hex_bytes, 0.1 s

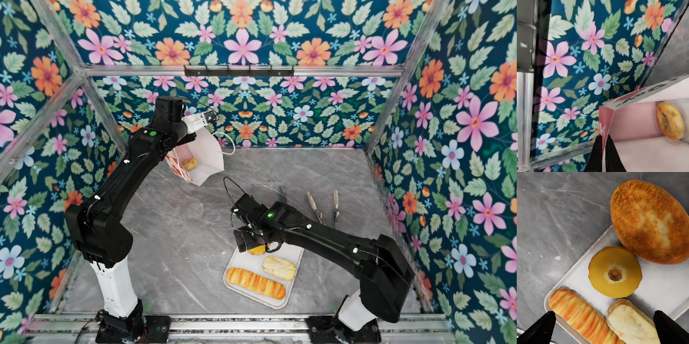R -7 755 349, -16 94 29, 93 5 36, 92. L -237 566 670, 1 49 87, 32 82 -47, 3. Camera 890, 0 78 63, 100 0 0

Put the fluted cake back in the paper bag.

800800800800800800011800800800800800800FFF
